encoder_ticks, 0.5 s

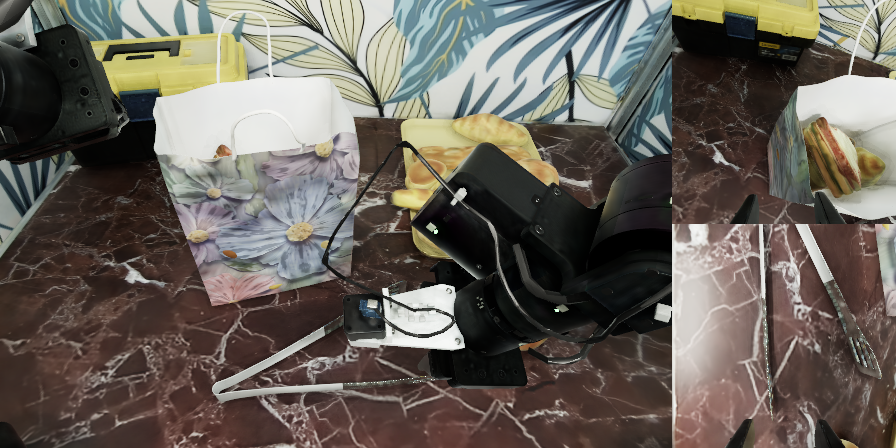R joints 57 70 52 -51 0 -39, 147 -78 132, 18 30 -94, 97 7 21, 34. L joints -37 58 77 -66 -29 -45, 251 223 317, 75 4 -66, 24 -95 22, 35. Camera -36 11 511, 67 2 -74, 4 -100 1
2696,2844,2644,1464,2053,1606,34,1632,2713,2919,1300,1719,1531,35

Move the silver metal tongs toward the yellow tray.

2696,2827,2644,1476,2061,1609,34,1632,2713,2919,1300,1719,1531,36
